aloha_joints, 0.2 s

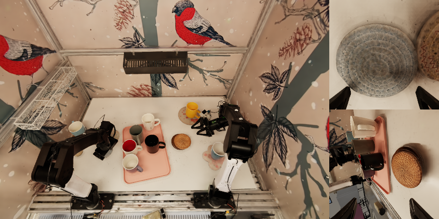R joints -14 112 84 -81 -55 -23, 331 -241 141, 0 85 -53, -1 -53 -85, 74. L joints -8 90 46 -40 -8 -70, 265 293 22, 10 15 -98, 88 -47 2, 92. Camera -127 -65 877, 65 1 -76, -1 -100 -1
[-0.134, 1.574, 0.811, -0.702, -0.142, -1.213, 0.99, -0.236, 1.953, 1.465, -1.411, -0.962, -0.400, 0.80]

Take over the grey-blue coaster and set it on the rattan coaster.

[-0.124, 1.610, 0.826, -0.719, -0.143, -1.292, 1.00, -0.236, 1.953, 1.465, -1.411, -0.962, -0.400, 0.80]
